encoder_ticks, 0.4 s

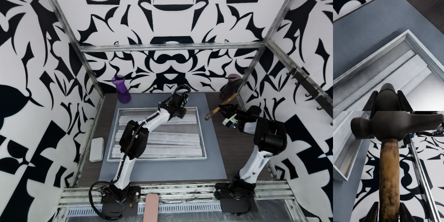R joints -20 116 55 67 -82 -82, 433 -285 180, 46 89 0, 2 -1 100, 25. L joints -37 126 104 -24 -1 1, 467 -49 117, 54 -40 -74, -60 -80 -1, 24. Camera -101 72 880, 60 -2 -80, -3 -100 0
1816,3368,2671,2808,1110,1112,25,1627,3479,3230,1770,2033,2056,24

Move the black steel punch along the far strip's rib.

1816,3368,2671,2808,1110,1112,0,1631,3518,3182,1828,2031,2055,10
